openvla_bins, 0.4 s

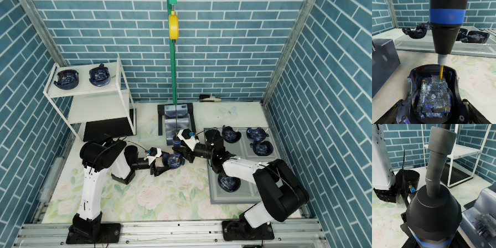R -42 94 840, -91 -13 41, 36 -73 58, 33. L -90 183 958, 97 -5 25, 20 77 -61, 76. Camera 896, 1 -62 -78

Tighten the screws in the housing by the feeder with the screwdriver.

128 128 128 128 129 128 55 128 128 128 128 128 128 178
